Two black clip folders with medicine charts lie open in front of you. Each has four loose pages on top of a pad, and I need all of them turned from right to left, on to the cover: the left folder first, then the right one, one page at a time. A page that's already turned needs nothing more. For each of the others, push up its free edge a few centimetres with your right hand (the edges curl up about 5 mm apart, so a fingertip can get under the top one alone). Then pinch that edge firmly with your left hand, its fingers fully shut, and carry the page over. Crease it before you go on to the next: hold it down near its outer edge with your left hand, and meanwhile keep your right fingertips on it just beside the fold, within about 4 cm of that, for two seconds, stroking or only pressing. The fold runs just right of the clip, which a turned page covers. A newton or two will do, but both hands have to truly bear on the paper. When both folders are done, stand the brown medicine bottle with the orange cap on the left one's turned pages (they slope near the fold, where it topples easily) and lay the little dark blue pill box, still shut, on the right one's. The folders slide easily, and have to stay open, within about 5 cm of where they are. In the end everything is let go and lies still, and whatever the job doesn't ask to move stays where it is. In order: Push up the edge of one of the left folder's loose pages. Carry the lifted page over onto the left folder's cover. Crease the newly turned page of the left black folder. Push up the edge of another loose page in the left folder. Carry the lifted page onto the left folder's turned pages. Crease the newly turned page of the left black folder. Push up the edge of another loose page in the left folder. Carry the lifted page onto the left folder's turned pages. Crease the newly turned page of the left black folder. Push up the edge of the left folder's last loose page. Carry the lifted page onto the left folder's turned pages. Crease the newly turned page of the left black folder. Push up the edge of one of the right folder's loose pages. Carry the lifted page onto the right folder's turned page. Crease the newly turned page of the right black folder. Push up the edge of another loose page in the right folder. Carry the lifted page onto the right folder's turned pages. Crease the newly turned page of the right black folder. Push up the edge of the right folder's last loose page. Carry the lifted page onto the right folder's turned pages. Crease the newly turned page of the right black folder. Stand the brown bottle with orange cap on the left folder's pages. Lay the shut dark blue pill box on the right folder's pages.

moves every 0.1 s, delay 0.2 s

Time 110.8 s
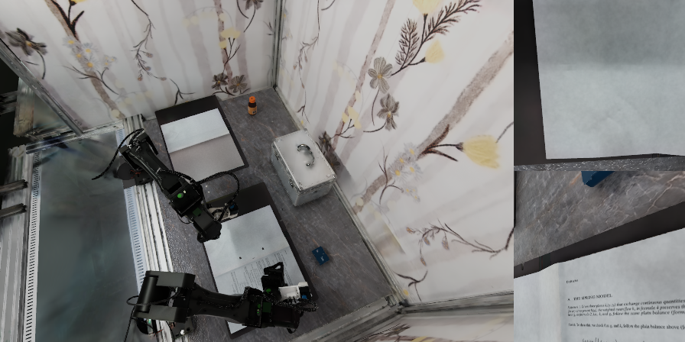C560 R522736281543560567519567428087 L461726318523597494536486408066

R508499469506495498500 L518469433468501489500
R505505479505494498500 L519467430467501489505
R504507484504495498500 L519465428466502488500
R501508493503496497500 L518468434469502489500
R501508498503496497500 L516472440472502490500
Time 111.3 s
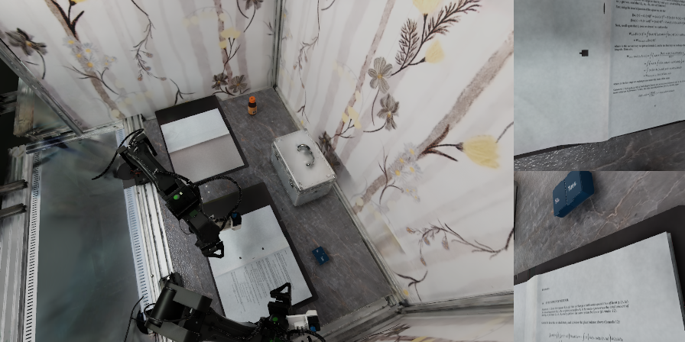C560 R526739266544556570519570431095 L467720299533588466533455417073

R501505501503497497500 L511477451478502493500
R502503501503498497500 L508480460482503494500
R502499500502498497500 L504481470486503495500
R501497501502498497500 L502480477489503496500
R499497501503498498500 L500481481491503497500
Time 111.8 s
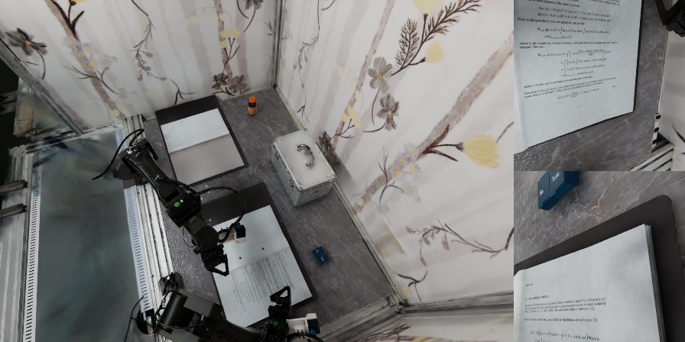C560 R526742266543556571521570432095 L472717287539577450530438428073

R499497501503499498500 L498484483492503497500
R499497501503499498500 L498485484493503497500
R499497501503499499500 L498486485493503497500
R498498501503499499500 L498488487494503498500
L498490491496502499500
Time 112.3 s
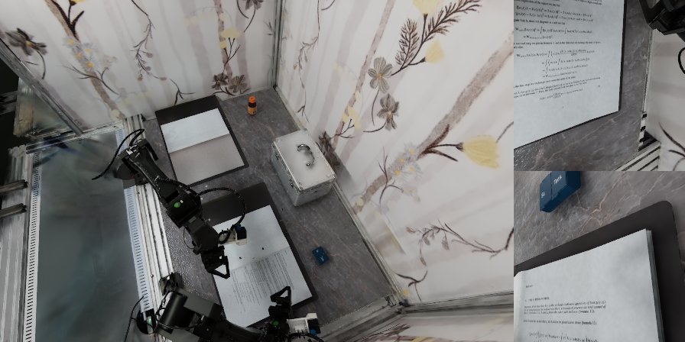C560 R527742266544555571522570432095 L472715284540574446528434430073

L500493496
L501495498
hold
hold
L500502501
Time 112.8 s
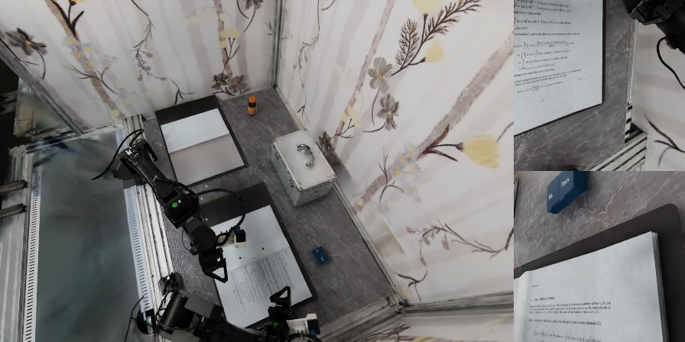C560 R526741266544553573524571434095 L472712282539572442526431432073

L500502501
L500502501
L500502501
L500502501
L500502502
L500502502
L500501502
L500501502
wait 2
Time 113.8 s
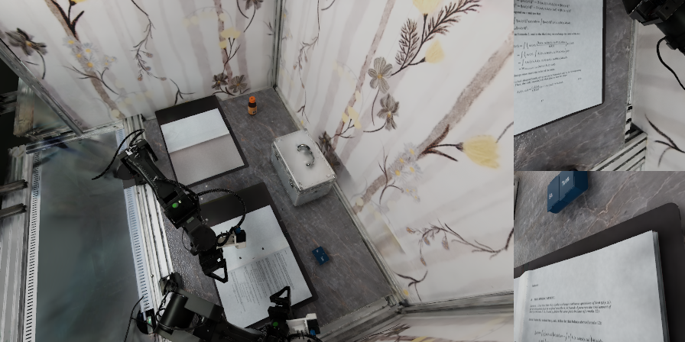C560 R526742266544553573524571434095 L472713282539572443527431432073

hold
R500500503502502504500
R500500506504503508500
R500501512504501508500
R500500517502499506500
R501499518501497503500
R501498516500497501500
R499495514
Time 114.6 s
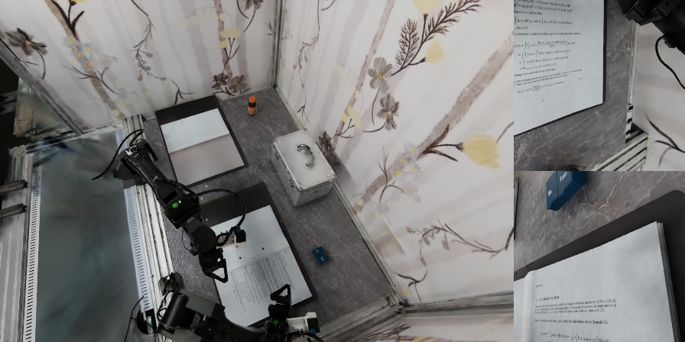C560 R526742269541553574519575436095 L472713282539572443527431432073

R496492517499499499500
R494486520500499500500
R493480520
R496467517501499501500
R497455514501499500500
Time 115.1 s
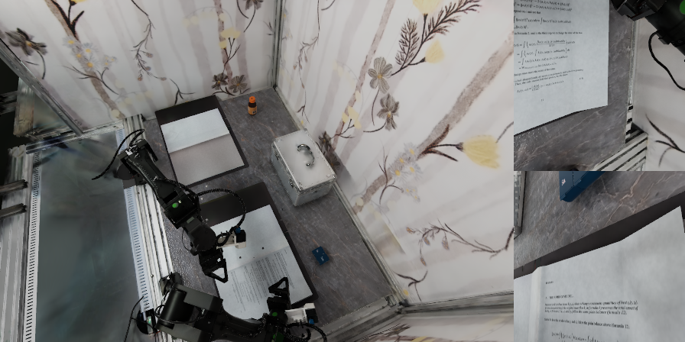C560 R523742275538553576520576438095 L472713282539572443527432432073

R497450516502498500500
R497448519502497500500
R494454525503497500500
R490460530503498501500
R489463533503498501500
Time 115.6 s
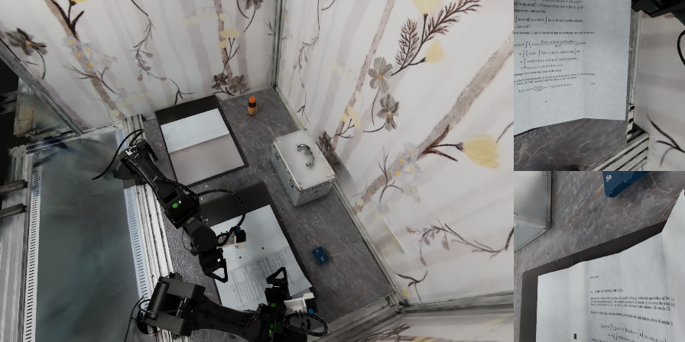C560 R521729281534552578520577440095 L472713282539572443527432432073

R488465533503499501500
R490473526503500502500
R493479519
R498485510
R500488505
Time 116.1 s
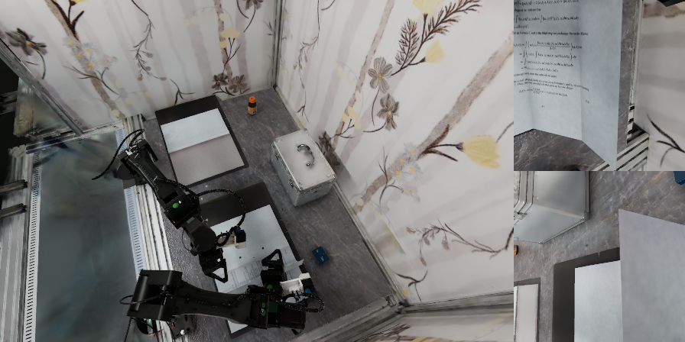C560 R517720293529550581519580443095 L472713282539572443527432432073

R501489503500501497500
R502488502500501496500
R502488502499500496500
R502490502499500496500
R502494501499500497500
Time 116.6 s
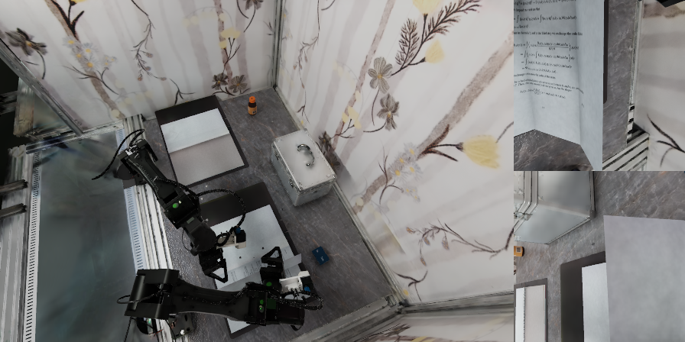C560 R517719294530550581517581444095 L472713282539572443527432432073

R502497500
R502499499
hold
hold
hold
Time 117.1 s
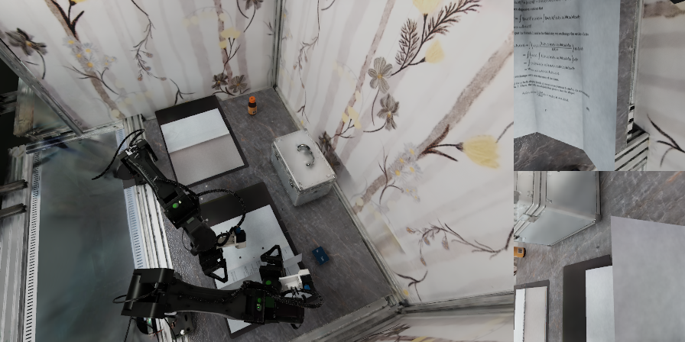C560 R517717294531550581519580444095 L472713282539572443527432432073

hold
L502508493
L504517485
L508526477
L511534469
L509535473499500500482
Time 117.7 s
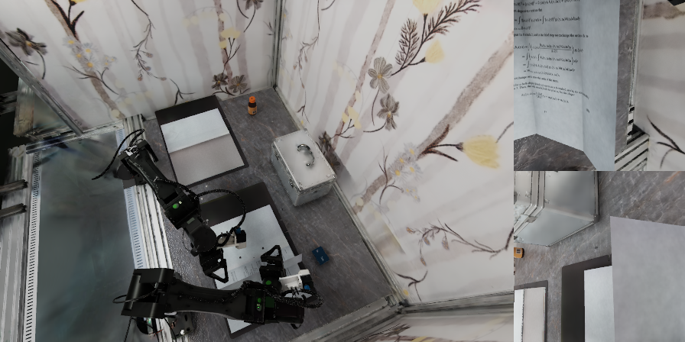C560 R517717294531550581519580443095 L473714280540572443526431432073

L505531481499500500482
L501521492500499501467
L502512495498499500477
L500513498499499500465
L498513500500499501476
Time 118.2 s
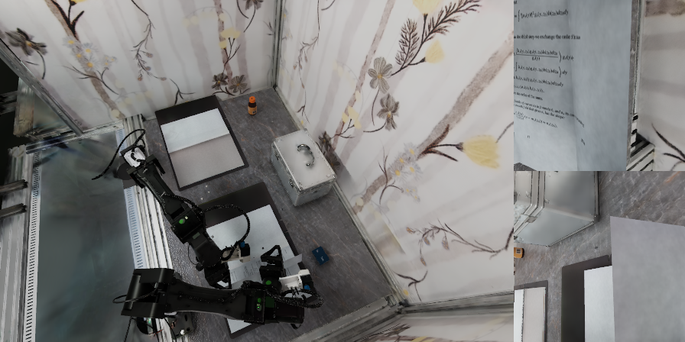C560 R517717294531550581519580443095 L475723273540571442524430432033

L499500500498499500478
L500487498496499498490
L498489501
L499493501
R502498495 L497485505
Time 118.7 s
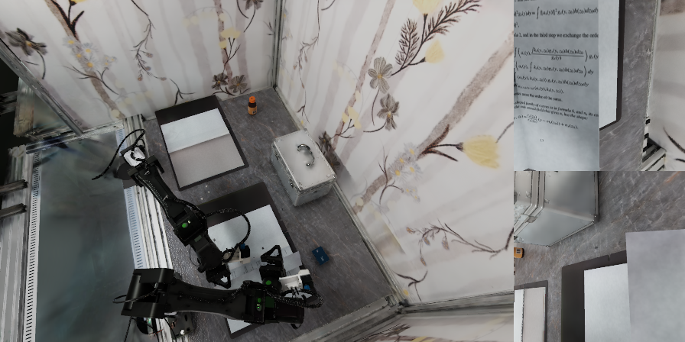C560 R517717294531550581519580443095 L474729274539572443526432432000

R503498489 L495479510498501499500
R504498485 L491473520499500500500
R503501482 L488470526
R500506488501499503500 L491476519
R498509494502498504500 L495485511
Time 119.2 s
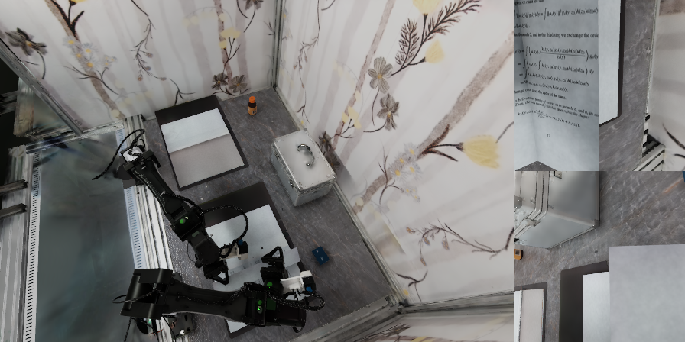C560 R519714291533550580522578442095 L472724279540572443526432432000

R496510500503498504500 L499494502
R497508500503499504500 L499499501
R498507500503499504500 L499497501
R498507500503499503500 L500497501
R498507499503499503500 L500496500
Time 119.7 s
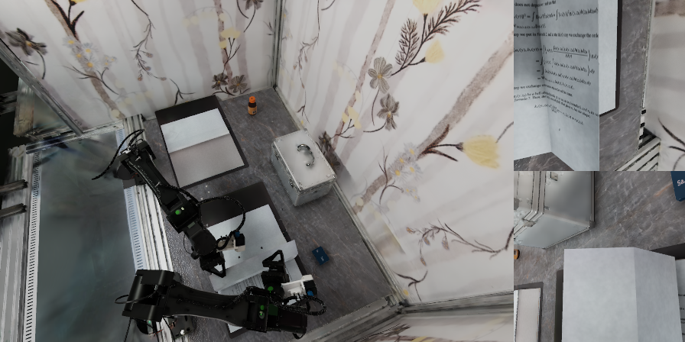C560 R519715289532551580522578442095 L471721281540572443526432432000

R499504499 L500496500
R499502500 L500496500
L500496500
L500496501
L500495500
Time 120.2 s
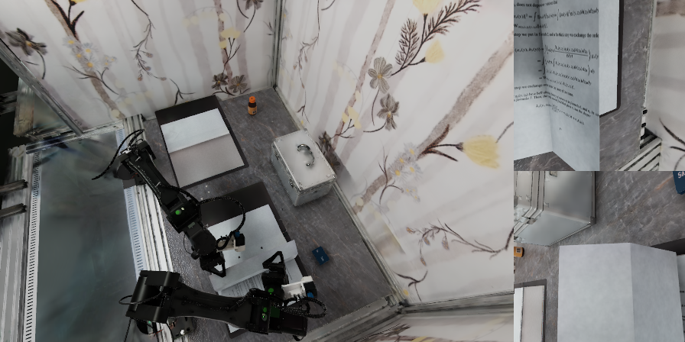C560 R518716289531549581520580444095 L471722281540572443526432432000

L500496500
L500496500
L501496500
L501497500
L501498500
L500498499
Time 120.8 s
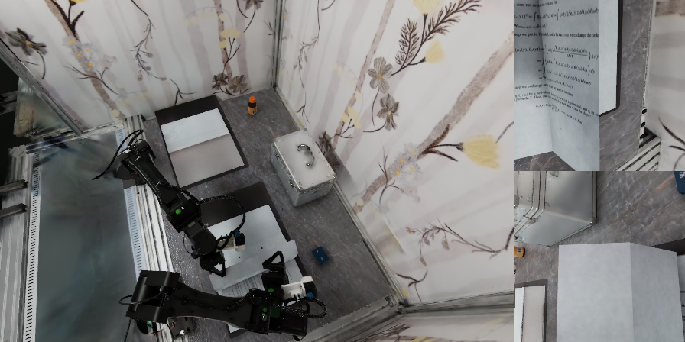C560 R518716289531549582520580444095 L471721282539572443526432432000

L500498499
L500498499
L498496505501500500500
L495495511503500501500
L490494522506500502500
L486497531509501504500
R499502501499500500494 L482504539513501506500
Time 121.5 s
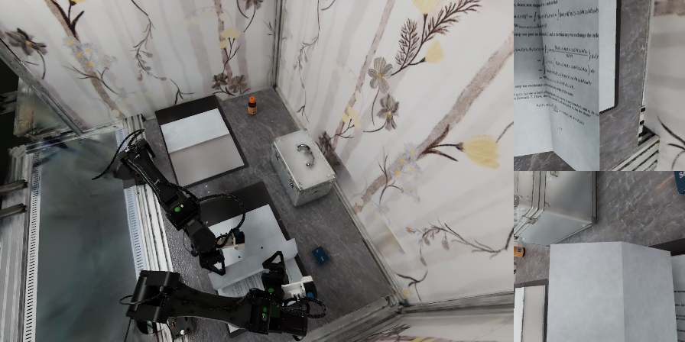C560 R518716289531549582520580444095 L470718284539572443526432432000

R499504503498500500494 L481509542516501507500
R499508506496500500483 L480517544519501508500
R498511508495500500486 L479523545521500509500
R498515511493500499474 L479530545524500510500
R499516511492501499481 L479533545525500510500
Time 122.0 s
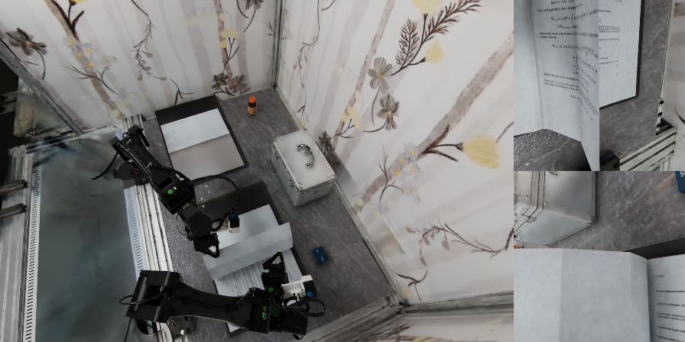C560 R518717290530550581521580444080 L466713296536580451529441424000

R500517511491501498474 L485533535524500509500
R502515510490502497484 L490529525521500507500
R503515509490502496478 L495529517514500504519
R503514509490502496486 L498539515511500502519
R503514509490502495482 L491552526516499505531
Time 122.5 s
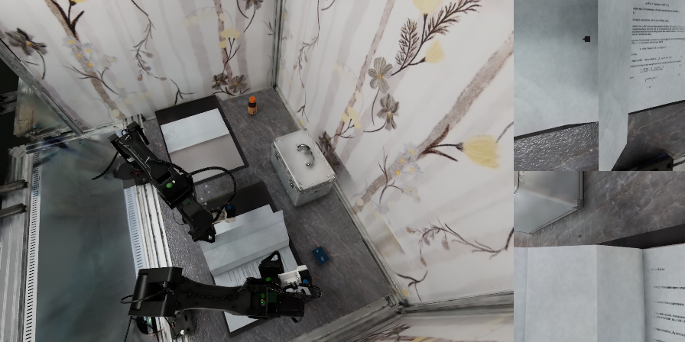C560 R516726297526557578522575438036 L461716308530590468532459414005

R504514508490502495489 L485550536520498507518
R504515508491502495488 L483536546526498508523
R505515508491503496493 L481529555532498510514
R505516508491503496493 L483534555532498510517
R505518508491503497500 L486543550531498509510
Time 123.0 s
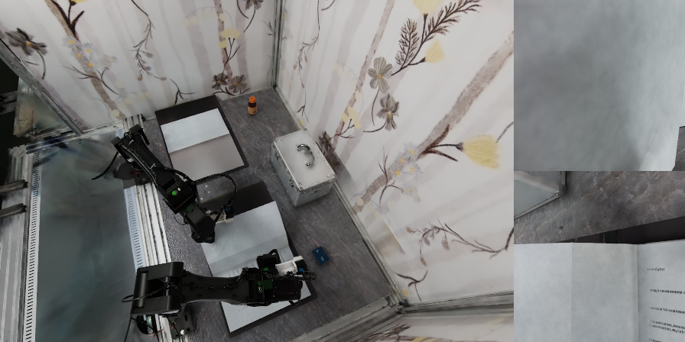C560 R514732303526564573526568432012 L456729318522597487533480408049

R505520507491503497500 L488554542528498509506
R505522506491503497500 L488560535525498510500
R504522506492503497500 L493557525520498508500
R505522506492503497500 L498552516515498506500
R506519505493503497494 L497546514513498505500
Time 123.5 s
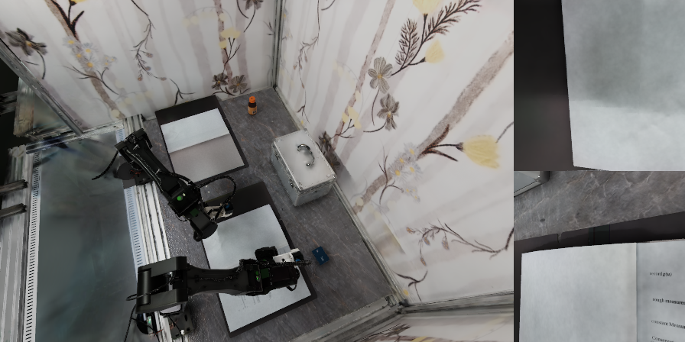C560 R513739307525569567529561426006 L454738328516598508534502406059

R507515504494503497494 L495543515511499505500
R507511501495504497500 L492540516511499505500
R506508500496504497500 L489540517511499506500
R506505498497504498500 L491535516511498506500
R505504498497503498500 L492531515510498505500
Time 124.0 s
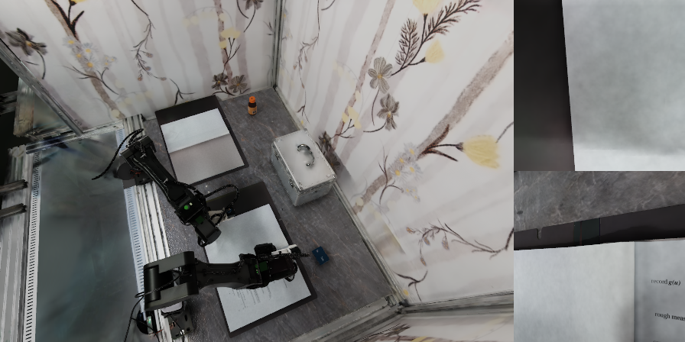C560 R513745310526573564530557423000 L454746329513598511533507406059

R505503497498503498500 L493528514510498505500
R505502498498503499500 L493525514509498504500
R504502498498503499500 L493525514509498504500
R504502498498503499500 L493524514509498504500
R503501498498502499500 L493522513509498504500
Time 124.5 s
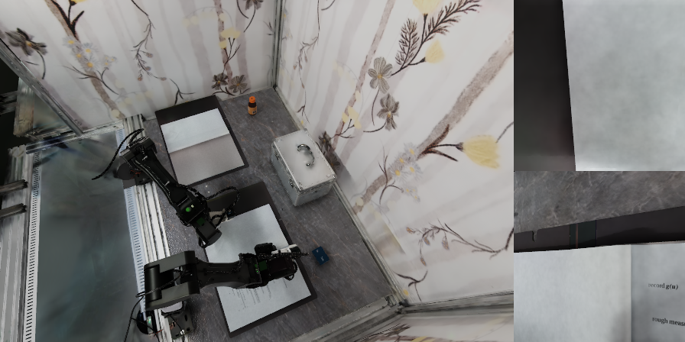C560 R514746310527573563530556422000 L453748329512598513533508406059

R502501498 L495514510506499503500
L495510509505499502500
L495510509506499502500
L495510509505499502500
L495510509505499502500
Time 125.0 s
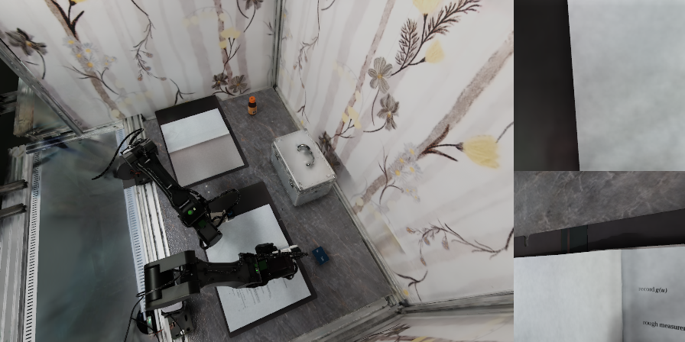C560 R515746310529574561529554421000 L453751330510598516533511406059

L495511509505499502500
L495511509505499502500
L495511509505499502500
L495511509505499502500
L495511509506499502500
L495511509505499502500
R499506502 L495510509506499502500
R498511504 L495509509506499502500
R494517501499501503500 L494510510506499503500
R491519497497502505500 L493511510506499503500
R492517494496502506500 L493512511506499504500
R491518493495502506500 L492513511507499504500
